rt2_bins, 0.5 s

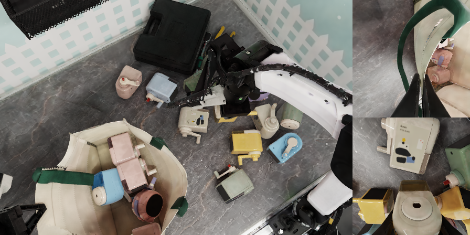R 337 -272 99, 3 4 -100, 89 -45 1, 46. L 334 230 194, 19 -61 -77, -31 -78 54, 3. Camera 160 1 820, 29 -18 -94, -53 -85 0

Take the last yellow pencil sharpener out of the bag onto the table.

0 128 128 112 128 127 128 145 128 128 128 128 128 128 255
